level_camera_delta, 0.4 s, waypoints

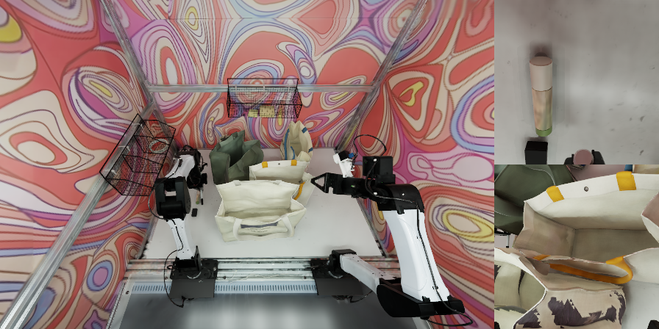R 275 545 359, -54 62 57, 83 50 25, 92. L -259 810 491, 2 100 -9, 98 -1 18, 9. Camera 893, -1 77 63, 100 1 0

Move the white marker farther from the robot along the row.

R500500500 L479378494555490515491
